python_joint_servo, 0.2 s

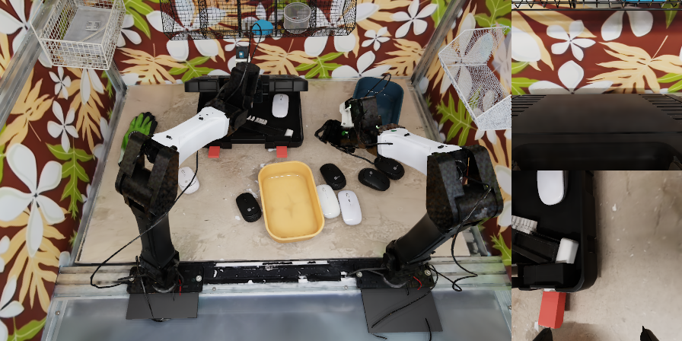R joints 13 91 54 -10 -17 34, 391 -160 102, 55 43 -72, -7 -83 -55, 56. L joints -32 107 83 0 -27 -13, 507 77 236, 93 -5 -36, -5 -100 1, 86. Camera -186 44 869, 52 1 -86, -2 -100 -2
right.servo_j([0.226, 1.596, 0.936, -0.178, -0.289, 0.586])
right.gripper.move(0.056)
left.servo_j([-0.556, 1.861, 1.450, -0.002, -0.473, -0.223])
left.gripper.move(0.086)

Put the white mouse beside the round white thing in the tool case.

right.servo_j([0.171, 1.632, 0.910, -0.090, -0.497, 0.631])
right.gripper.move(0.055)
left.servo_j([-0.588, 1.806, 1.199, 0.225, -0.515, -0.189])
left.gripper.move(0.095)
